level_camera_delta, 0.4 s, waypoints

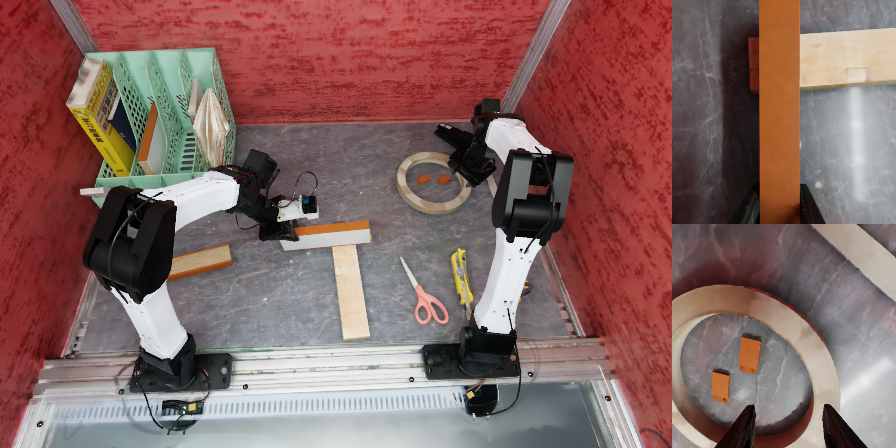R 348 776 639, 1 97 23, 66 16 -73, 42. L -92 775 462, 53 85 2, 4 -1 -100, 22. Camera 848, 1 85 53, 100 -1 0

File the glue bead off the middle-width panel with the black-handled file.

R532492465512469490501 L500500500500500500478
